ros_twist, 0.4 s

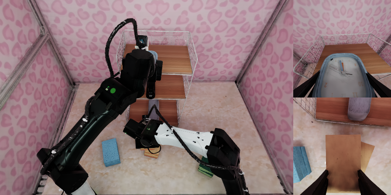R 262 59 93, 37 3 -93, 7 -100 0, 56. L 396 63 477, 96 -14 -26, -14 -99 0, 88. Camera -111 55 885, 64 0 -77, 0 -100 -1

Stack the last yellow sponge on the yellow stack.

right_twist: {linear: {x: -0.017, y: -0.022, z: -0.007}, angular: {x: 0.00, y: -0.01, z: -0.34}}
right_gripper: {position: 0.015}
left_twist: {linear: {x: 0.067, y: -0.021, z: -0.015}, angular: {x: 0.00, y: -0.02, z: -0.05}}
left_gripper: {position: 0.048}
